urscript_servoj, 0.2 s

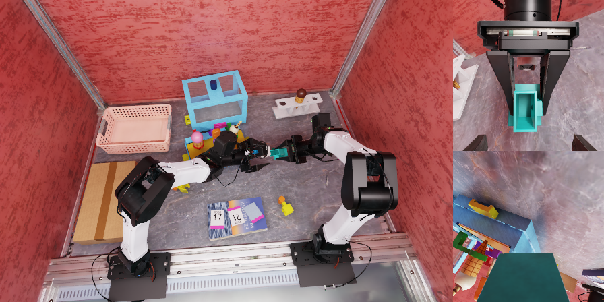R joints -4 98 60 -37 -49 76, 344 -209 96, 24 72 -65, -90 -9 -43, 30. L joints -45 116 68 25 30 36, 321 -145 132, 21 -92 -33, -91 -6 -41, 62. Camera -119 4 887, 53 -1 -85, -6 -100 -2
servoj([-0.0775, 1.7189, 1.0522, -0.6410, -0.8484, 1.3335]) # right
rq_move(169) # right
servoj([-0.7918, 2.0242, 1.1944, 0.4398, 0.5155, 0.6304]) # left
rq_move(77) # left

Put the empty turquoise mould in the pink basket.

servoj([-0.0794, 1.7200, 1.0453, -0.6355, -0.8486, 1.3279]) # right
rq_move(200) # right
servoj([-0.8212, 2.0911, 1.2547, 0.4678, 0.4493, 0.6225]) # left
rq_move(74) # left
